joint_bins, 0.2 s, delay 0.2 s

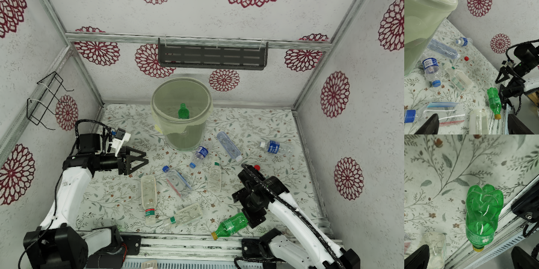R joints 31 62 50 -77 -12 91, 115 -197 121, -5 19 -98, -87 -50 -5, 85. L joints 9 72 57 -48 74 24, 262 184 260, 27 -93 -24, -72 -37 59, 69. Camera -92 -26 956, 56 0 -83, 2 -100 2

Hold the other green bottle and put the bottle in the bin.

126 127 127 128 127 126 228 128 128 129 127 128 129 191
